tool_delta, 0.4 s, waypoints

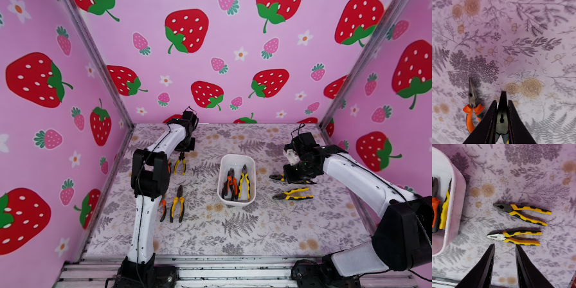R 300 676 379, -5 96 26, 99 0 17, 37. L -172 736 572, -21 94 27, 98 21 3, 17. Camera 797, 0 77 64, 100 1 0

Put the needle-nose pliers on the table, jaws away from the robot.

R500500500500500500501 L488512549500498504483
